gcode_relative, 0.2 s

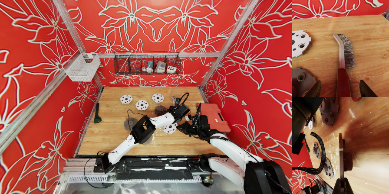R 231 -174 84, 39 67 -63, -24 -59 -77, 6. L 419 -189 77, 83 -17 -53, -18 -98 2, 57. Camera -60 64 791, 64 1 -76, 0 -100 -1

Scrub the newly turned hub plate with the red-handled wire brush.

T1 G91 G1 X-0.1 Y0.0 Z-4.3 A0.1 B0.2 C0.0 S0.0
T2 G91 G1 X-0.3 Y-5.5 Z-1.5 A0.3 B-0.1 C-1.0 S56.2
